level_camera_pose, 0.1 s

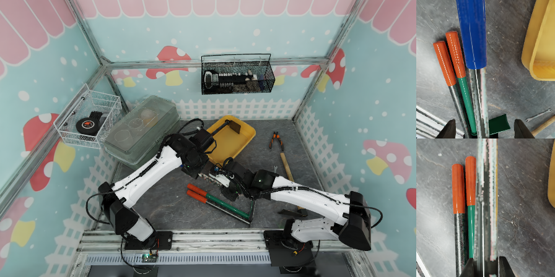R 63 723 302, -43 85 31, 53 -4 85, 20. L -43 665 359, 14 97 21, 53 -25 81, 53. Camera 882, 0 78 62, 100 0 0
R516681326457585531553496585020 L489666340514597521553475581053

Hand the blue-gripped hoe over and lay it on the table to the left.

R515679327455583533553496585000
